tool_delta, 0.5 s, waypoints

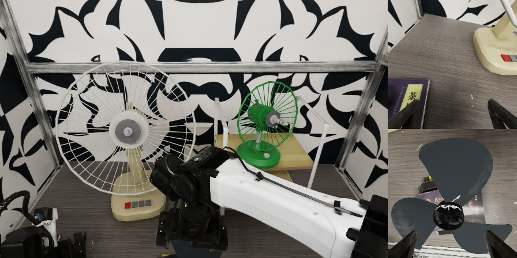R -8 510 346, -8 98 16, 100 8 -2, 90. L -342 605 424, -6 48 88, 98 -11 13, 90. Camera 671, 0 52 85, 100 0 0

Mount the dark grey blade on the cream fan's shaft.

R472489510493484502500 L500500500
